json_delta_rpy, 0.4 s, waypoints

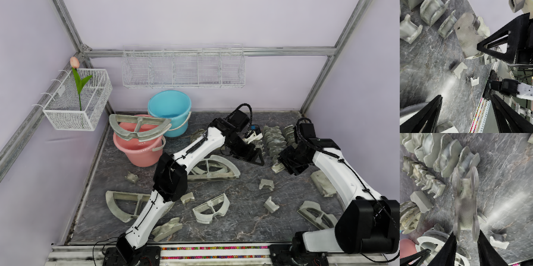R 306 -291 133, 31 9 -95, -77 -56 -31, 32. L 313 -167 155, -22 -69 -69, -63 -44 64, 79. Camera -122 62 864, 64 -1 -77, -1 -100 0

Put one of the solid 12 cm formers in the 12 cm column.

{"right": {"position": {"x": 41.6, "y": -65.4, "z": 21.6}, "rotation": {"roll": -14.0, "pitch": 2.2, "yaw": -18.2}, "grip": 0.00}, "left": {"position": {"x": -4.6, "y": -11.2, "z": -35.6}, "rotation": {"roll": 2.7, "pitch": -17.2, "yaw": -14.6}, "grip": 0.79}}
